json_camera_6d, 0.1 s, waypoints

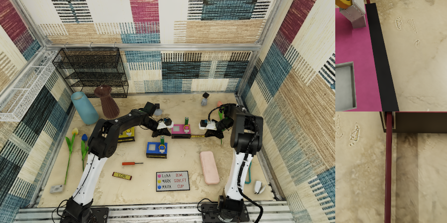R 225 138 987, -58 53 61, -1 -76 65, 4. L 8 132 988, 80 50 33, -22 76 -61, 0. Camera 887, -1 -62 -78
{"right": {"position": [0.225, 0.138, 0.987], "rotation": [-0.812, -0.376, -0.447, -0.007, -0.759, 0.651], "gripper": 0.004}, "left": {"position": [0.008, 0.132, 0.988], "rotation": [0.558, -0.416, -0.718, -0.218, 0.762, -0.610], "gripper": 0.000}}

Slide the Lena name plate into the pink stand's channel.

{"right": {"position": [0.217, 0.139, 0.984], "rotation": [-0.809, -0.387, -0.442, 0.003, -0.756, 0.655], "gripper": 0.002}, "left": {"position": [0.007, 0.132, 0.988], "rotation": [0.558, -0.414, -0.719, -0.222, 0.760, -0.610], "gripper": 0.000}}
